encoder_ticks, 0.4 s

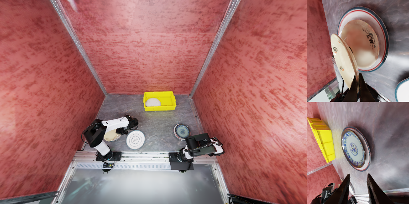R joints -84 82 36 -68 -44 -28, 127 -407 83, 65 36 -67, -61 -28 -74, 32. L joints -42 97 57 -78 -29 -51, 181 251 89, 2 64 -77, 2 -77 -64, 5. Camera -129 -65 924, 63 0 -78, 1 -100 1
1097,2978,2456,1279,1551,1724,32,1565,3146,2693,1156,1720,1470,5

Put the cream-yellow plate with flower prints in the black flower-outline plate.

1097,2978,2456,1279,1551,1724,32,1397,3140,2705,1077,1717,1427,0
